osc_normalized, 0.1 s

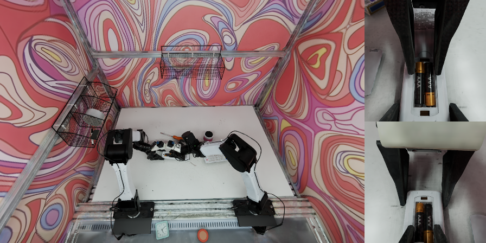R 303 127 34, 6 83 -55, 100 -8 -1, 19. L 307 179 15, -10 -80 -59, -99 9 3, 50. Camera -141 57 891, 64 -1 -77, -2 -100 -1

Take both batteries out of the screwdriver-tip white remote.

[-0.007, -0.007, 0.037, 0.000, 0.000, 0.000, 0.63, 0.000, 0.000, 0.000, 0.000, 0.000, 0.000, 0.79]
